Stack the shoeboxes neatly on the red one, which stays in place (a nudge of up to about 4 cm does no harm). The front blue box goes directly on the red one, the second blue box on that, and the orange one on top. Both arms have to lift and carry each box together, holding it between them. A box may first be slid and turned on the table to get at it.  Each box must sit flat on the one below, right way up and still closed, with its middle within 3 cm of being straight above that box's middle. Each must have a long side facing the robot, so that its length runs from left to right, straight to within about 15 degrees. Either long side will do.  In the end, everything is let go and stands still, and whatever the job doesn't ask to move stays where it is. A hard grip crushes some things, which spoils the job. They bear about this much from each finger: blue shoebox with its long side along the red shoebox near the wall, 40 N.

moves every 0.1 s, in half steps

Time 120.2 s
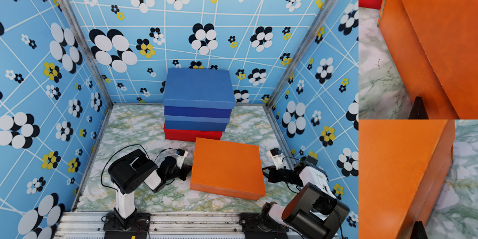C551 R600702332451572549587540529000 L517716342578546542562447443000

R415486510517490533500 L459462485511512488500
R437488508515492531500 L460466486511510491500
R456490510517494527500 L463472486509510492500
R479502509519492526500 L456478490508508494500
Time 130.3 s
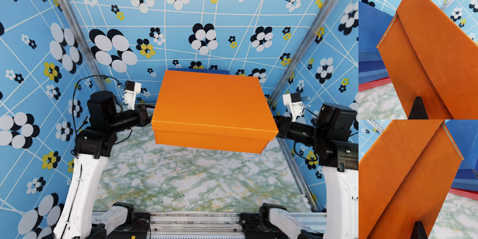C551 R567611339426528561560570540000 L485608349580521556554434447000

R467452473521480506500 L548480445495542488500
R466450471522480505500 L548478445498542488500
R466448471522478505500 L547476446498540488500
R466448471522478505500 L547476446498540488500
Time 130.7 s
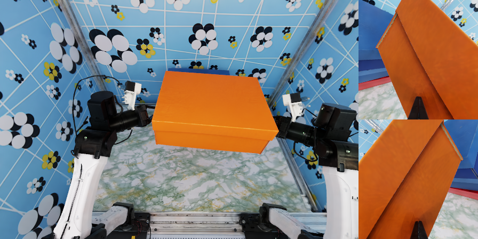C551 R567611339426529561560570539000 L485608349581521555554434447000

R466448471522478505500 L547476446498540488500
R466446471525478505500 L547476446498540488500
R466446468525478505500 L547474446498540488500
R466444468525478505500 L547476446498540488500
R465438492534478503500 L549468465507544484500
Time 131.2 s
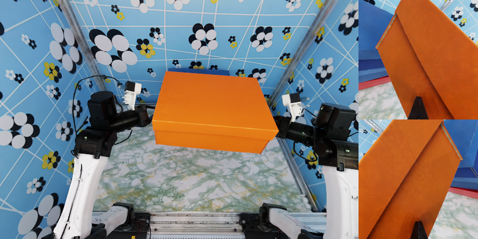C551 R567612339426529561560570538000 L485608349581521555553434447000

R466432515542478504500 L549460484518548480500
R463430540545478504500 L549462509519550479500
R463434556545478504500 L547472523518550480500
R461438566542478504500 L548478533513548481500
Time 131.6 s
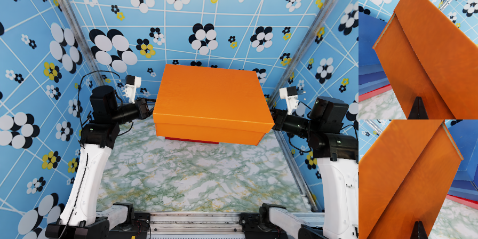C551 R567611349426526562559568543000 L485607358584514553548435441000

R460438569541478503500 L549482535513546484500
R459438554541478503500 L551478521513544487500
R457434551541478503500 L551478521511542488500
R451426551541478503500 L550470523511540491500
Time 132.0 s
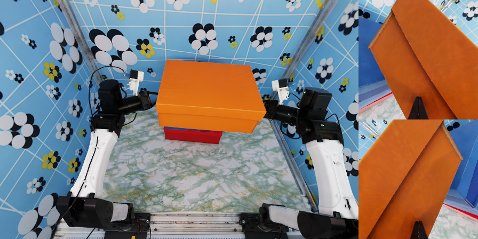C551 R568614363425525562559568544000 L485610371586510550543433440000

R448420550542478501500 L550464526511538491500
R445420556540476501500 L552466532509538492500
R443424557537476504500 L555472532508538494500
R441424554537476504500 L557476531505538493500
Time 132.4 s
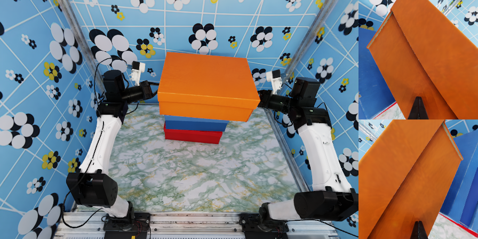C551 R567615377425525561559567545000 L485610385586509550542433438000

R438426553534476503500 L558478533503536495500
R435424553532476505500 L559480534502536496500
R435420540534478503500 L562478522502534496500
R433424542532478505500 L562486522499534496500
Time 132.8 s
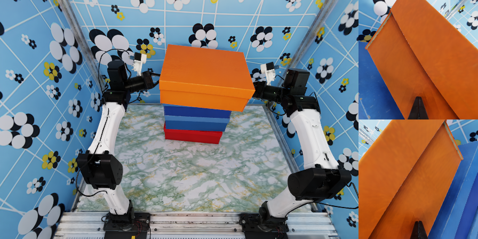C551 R567616389425525561559567546000 L485608397587507549541434437000

R431424546532478505500 L563492526497534497500
R430422550535478505500 L562494532500532497500
R430430547534478503500 L562504535499532496500
R430446537534480503500 L563524526500530497500
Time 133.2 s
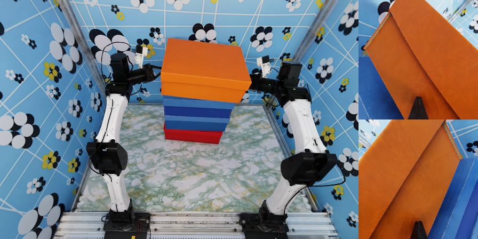C551 R567616401425524561559566547000 L485607408587506549541436435000

R429454533537480504500 L565534522502530496500
R428468520537480504500 L567546510503530497500
R426474514539478504500 L567546502506530498500
R428480500537478504500 L568546485506530498500
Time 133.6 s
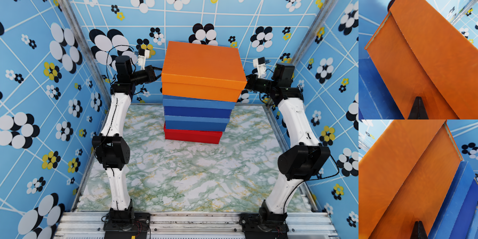C551 R567623409425524562559565547000 L485615417587506549541436435000

R426478491535478505500 L568548475505530496500
R426462483537478504500 L568540470503530497500
R427460474531480503500 L572520459505530496500
R428468471524480504500 L574494452507530496500
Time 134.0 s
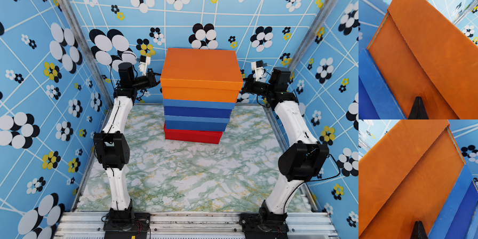C551 R567626411425520562559562551000 L485624420587507549541435436000

R428474471518480503500 L574500452505530496500
R428480471514480504500 L576506451499530498500
R429486470510480502500 L576512451496530498500
R429492470508480504500 L576518451493530498500
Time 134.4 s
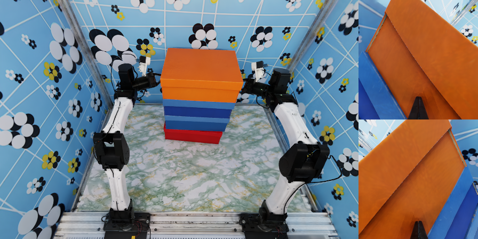C551 R567626411425517563559560554000 L485624419587504549541438433000

R429496470505480503500 L577522452490530498500
R428496471503480503500 L579522451489530499500
R428496471503480503500 L579522454487530497500
R428494471503480503500 L580522453486530499500
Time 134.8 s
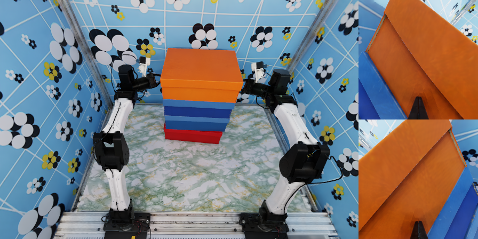C551 R567627411425517564559559555000 L485624419587504549541439432000

R428496471503480503500 L580520453486530499500
R428494471500480503500 L581520454486530499500
R428494471500480503500 L581520454486530499500
R428494471500480503500 L581520454486530499500
R428494471500480503500 L581520454486530499500
R428494471500480503500 L581520454486530499500
R428494471500480503500 L581520454486530499500
R428494471500480503500 L581520454486530499500
R428494471500480503500 L581520454486530499500
R428494471500480503500 L581520454486530499500
R454494473500482503500 L553516464489524499500
R480494475500486503500 L524510475492518499500
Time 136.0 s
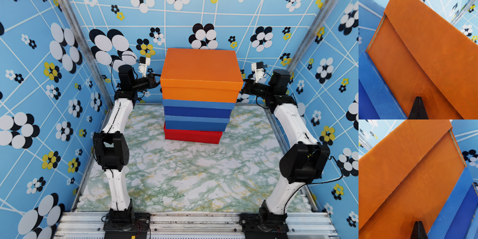C551 R567627411425516564559559555000 L485624419587503549541439432000

R488494476500486503500 L515508480492516499500
R515490480501492502500 L487504485494510499500
R542482489507498499500 L459498495497504500500
R543478496510502497500 L460496499500500500500
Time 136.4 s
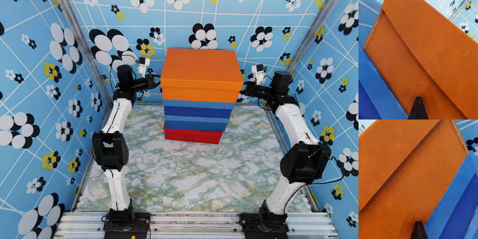C551 R567629408421518558555563555000 L484625417589504546538438431000

R554474490513506497500 L453496477500496500500
R550470479515508496500 L455498449503496500500
R539468476516506495500 L470494442
R530462457519504495500 L476474429511500501500
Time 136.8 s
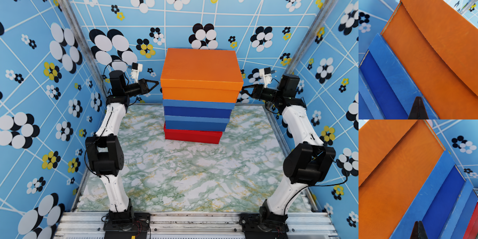C551 R577632406423520560556566550000 L475628412587505548540435435000

R522454441522504495500 L479470424514500501500
R519454428522502495500 L479482411508502501500
R514448445523502494500 L483484431508502501500
R514450445525502493540 L482486434508502501540
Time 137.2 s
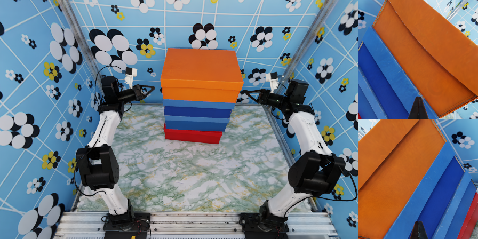C551 R581631396423519560556566551007 L472626399587504549540437434007

R515462439522502492540 L483494431508502501540
R515472433519502495540 L482502424503500500540
R514464442521502494540 L482494434506500501540
R511462450521502494540 L491486461507502502540
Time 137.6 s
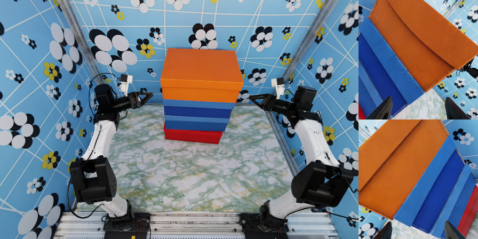C551 R583631388423519561556565551065 L469627389587504549540436434065

R507466455519502492529 L499488483506502501529
R508474460518502493512 L500498497503502500513
R508474465515502493505 L498500501500500500505
R507474471515502493500
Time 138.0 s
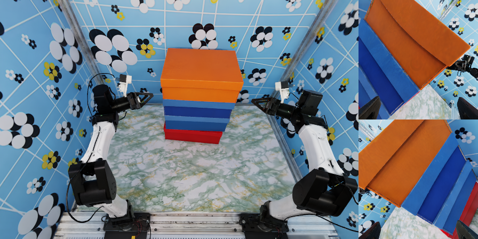C551 R585631381423518561556565552093 L469625387588503548540439432093

R505474475515502493500
R504476476515502493500
R502476477515502493500
R504474479516502492500
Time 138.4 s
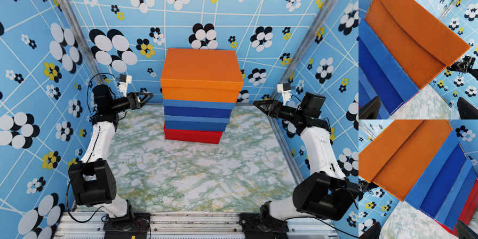C551 R585631378422518560555565552093 L469625387588503548540439432093

R503474482516504492500
R503474487516504492500
R501476492515504493500
R502476496515502493500
